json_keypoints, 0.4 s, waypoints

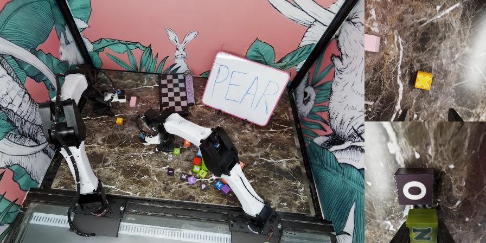R 277 74 26, 1 0 -100, 100 0 1, 28. L 398 345 109, 8 -33 -94, -97 -26 1, 40. Camera -140 -20 920, 54 4 -84, 10 -100 2
{"right": {"points": [276.6, 74.4, 145.9, 253.5, 73.9, 25.8, 301.4, 73.8, 26.1]}, "left": {"points": [388.0, 385.3, 222.0, 369.3, 337.4, 109.5, 427.1, 353.0, 109.1]}}

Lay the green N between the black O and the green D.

{"right": {"points": [275.1, 75.2, 144.2, 264.0, 74.4, 24.3, 284.0, 74.5, 24.1]}, "left": {"points": [387.9, 385.3, 222.1, 369.1, 337.4, 109.6, 427.3, 353.3, 109.3]}}
